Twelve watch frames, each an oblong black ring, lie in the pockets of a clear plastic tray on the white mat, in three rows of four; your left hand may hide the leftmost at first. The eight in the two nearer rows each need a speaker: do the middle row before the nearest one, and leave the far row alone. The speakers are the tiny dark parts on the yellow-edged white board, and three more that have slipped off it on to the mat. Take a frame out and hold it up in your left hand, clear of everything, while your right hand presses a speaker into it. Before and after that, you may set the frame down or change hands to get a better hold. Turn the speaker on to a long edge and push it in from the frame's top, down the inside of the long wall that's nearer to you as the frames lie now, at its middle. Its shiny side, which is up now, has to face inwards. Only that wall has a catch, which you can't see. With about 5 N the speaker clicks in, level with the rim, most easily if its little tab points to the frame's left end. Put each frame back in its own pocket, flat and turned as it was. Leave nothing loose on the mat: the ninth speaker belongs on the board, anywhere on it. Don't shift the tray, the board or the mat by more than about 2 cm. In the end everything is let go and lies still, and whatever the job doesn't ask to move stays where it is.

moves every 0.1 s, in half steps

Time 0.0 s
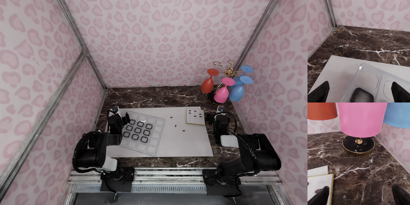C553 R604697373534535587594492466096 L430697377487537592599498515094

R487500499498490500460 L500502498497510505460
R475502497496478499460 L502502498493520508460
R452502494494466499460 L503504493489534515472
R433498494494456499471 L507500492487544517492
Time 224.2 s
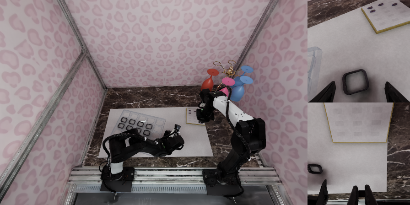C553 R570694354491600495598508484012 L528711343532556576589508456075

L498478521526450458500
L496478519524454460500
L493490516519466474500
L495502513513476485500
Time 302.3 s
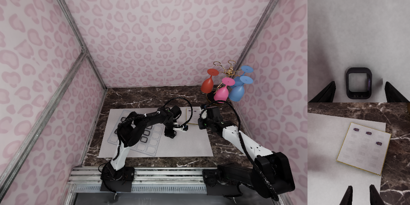C553 R572696357490581557598500518027 L526717346526596491479496402075

hold
L500500500502500500460
L500500500502500500460
L500500500502500500460
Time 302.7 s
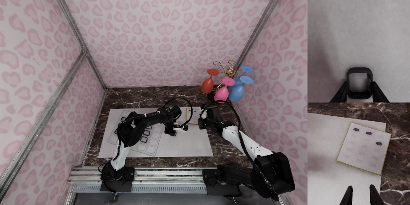C553 R572696357490581557598500518027 L526717346526596491479496402037

L500500500500500500462
L498500500500500500464
L498500500500500500464
L500500500500500500464
L500482500
L498462500
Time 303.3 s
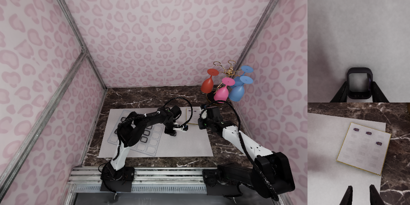C553 R572696357490581557598500518027 L526717346525596491479496402037

L480436502
L464412502504502499490
L435416501
L418428501505502497490
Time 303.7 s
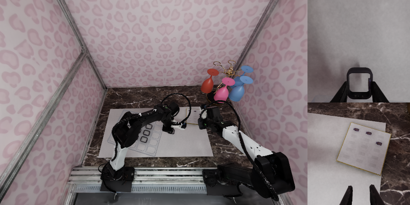C553 R572696357490581557598500518027 L521708347526596492479498402037

L403456496504504499490
L425480491
L429490490500506502490
L429490490502506500490
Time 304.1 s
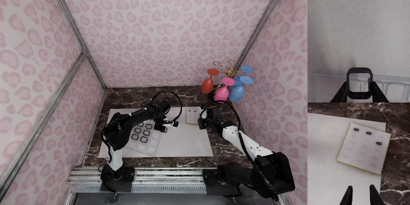C553 R572696357490581557598500518027 L508706347524597492479497402037

L414488489504508497490
L436482499505506495490
L439482503507506494490
L436486499507508494490
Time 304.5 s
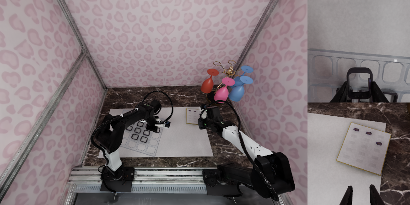C553 R572696357490581557598500518027 L496706347524597493478498403037

L421492492505508497490
L438488497505506497490
L438488499505508497490
L434490496505508497490
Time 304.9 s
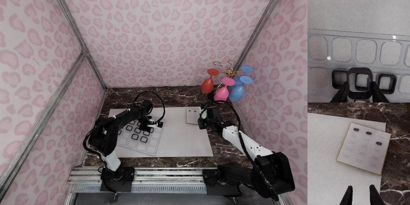C553 R572696357490581557598500518027 L484705348524597494477500403037

L418494491504508497490
L435492493504506497490
L437490491504510497490
L432494488502510498490
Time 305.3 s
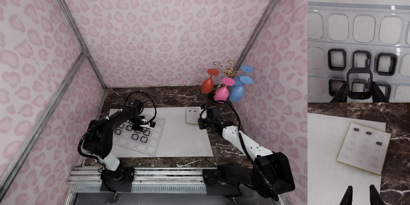C553 R572696357490581557598500518027 L473705349525597496476502403037

L419496482500510498490
L435494483500508498490
L439494482500510498490
L435494481500512498490
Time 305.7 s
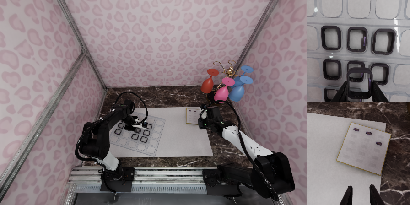C553 R572696357490581557598500518027 L461705350525597497475503403037

L426494479500510498490
L422496480500508498490
L436496477500510498490
L448498478500512498490
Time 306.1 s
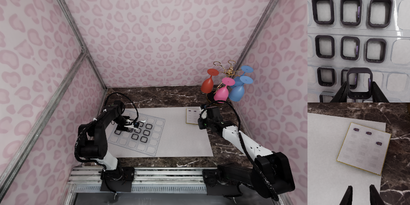C553 R572696357490581557598500518027 L448706350525597499475505403037

L469496478498510498490
L477502478497510496490
L481508479495506497490
L481512479495504497490
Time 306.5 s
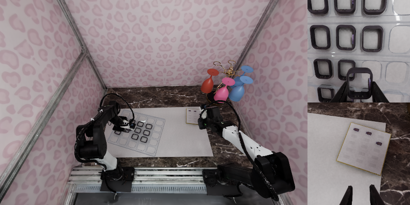C553 R572696357490581557598500518027 L443706350525597499472506404037

L486514481493504497490
L492514481493504497490
L497516484495502497490
L501520485
